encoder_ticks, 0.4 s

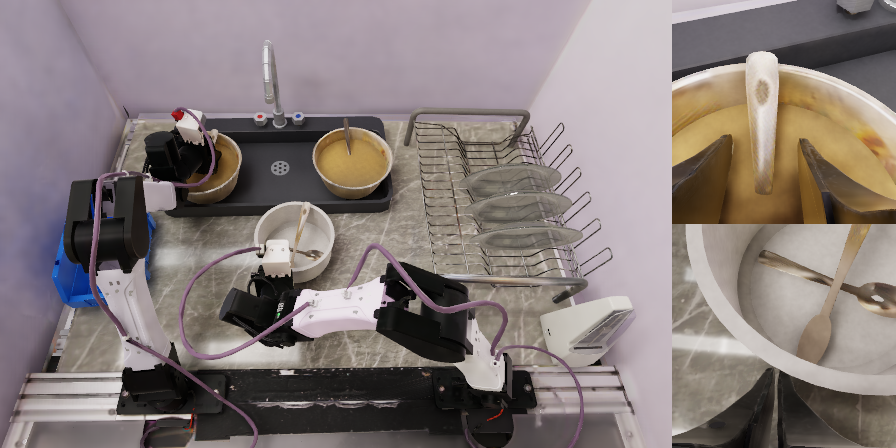R joints 76 123 77 -14 57 54, 231 112 46, 89 7 -45, 8 -100 0, 7. L joints 5 123 69 35 19 7, 569 301 80, 92 -25 -29, -26 -97 0, 45. Camera -121 9 860, 51 -3 -86, -2 -100 2
2917,3450,2927,1887,2701,2668,7,2101,3450,2833,2447,2269,2125,45

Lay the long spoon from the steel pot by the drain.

2917,3450,2927,1887,2701,2668,6,2101,3450,2833,2447,2270,2125,0
